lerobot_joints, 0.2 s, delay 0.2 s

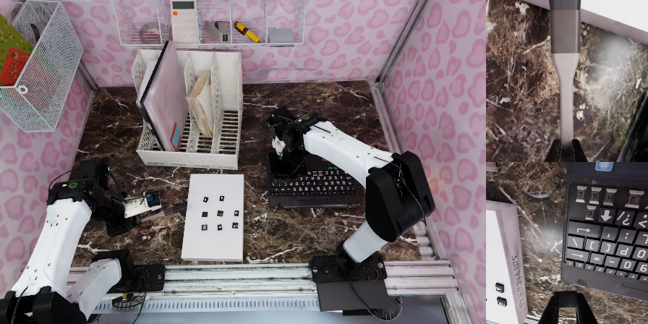R joints 29 91 67 -60 -12 27, 242 -128 107, -3 23 -97, 5 -97 -23, 15. L joints 5 54 39 -70 15 78, 138 270 99, 9 -25 -96, -96 -28 -2, 10. Camera -137 -27 875, 50 0 -87, -4 -100 -2
{"right_j1.pos": 28.9, "right_j2.pos": 91.2, "right_j3.pos": 66.9, "right_j4.pos": -60.0, "right_j5.pos": -12.1, "right_j6.pos": 26.7, "right_grip.pos": 16, "left_j1.pos": 4.8, "left_j2.pos": 53.8, "left_j3.pos": 38.8, "left_j4.pos": -70.3, "left_j5.pos": 15.0, "left_j6.pos": 78.2, "left_grip.pos": 10}

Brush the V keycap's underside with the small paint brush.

{"right_j1.pos": 17.1, "right_j2.pos": 90.9, "right_j3.pos": 65.8, "right_j4.pos": -63.2, "right_j5.pos": -5.7, "right_j6.pos": 15.7, "right_grip.pos": 12, "left_j1.pos": 16.4, "left_j2.pos": 55.3, "left_j3.pos": 38.0, "left_j4.pos": -74.4, "left_j5.pos": 15.1, "left_j6.pos": 95.1, "left_grip.pos": 0}
